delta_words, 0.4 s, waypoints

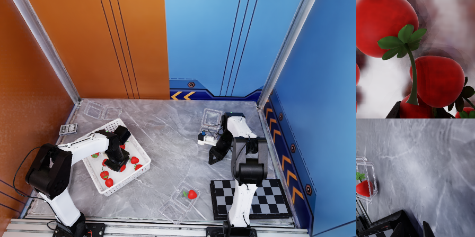R 150 841 436, -39 87 -29, 50 47 73, 22. L -286 891 432, -1 100 -1, 53 2 85, 36. Camera 920, -1 77 64, 100 1 0

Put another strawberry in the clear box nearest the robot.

R right 0 tipaway 0 open 1 L up 31 near 1 cw 1 close 11
